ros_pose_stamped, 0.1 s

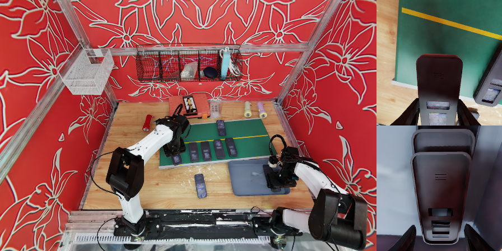R 173 -343 26, 0 1 -100, 7 -100 -1, 64. L 313 147 96, 7 3 -100, 33 -95 -1, 47. Camera -99 63 864, 61 2 -79, 0 -100 -2
right_pose: {position: {x: 0.1728, y: -0.3434, z: 0.0264}, orientation: {x: -0.999, y: -0.036, z: 0.002, w: 0.003}}
right_gripper: {position: 0.0635}
left_pose: {position: {x: 0.3126, y: 0.1467, z: 0.0962}, orientation: {x: -0.986, y: -0.165, z: -0.036, w: 0.010}}
left_gripper: {position: 0.0468}

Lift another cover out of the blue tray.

right_pose: {position: {x: 0.1728, y: -0.3434, z: 0.0264}, orientation: {x: -0.999, y: -0.037, z: 0.002, w: 0.002}}
right_gripper: {position: 0.0630}
left_pose: {position: {x: 0.3295, y: 0.1297, z: 0.0892}, orientation: {x: -0.995, y: -0.086, z: -0.041, w: 0.006}}
left_gripper: {position: 0.0025}
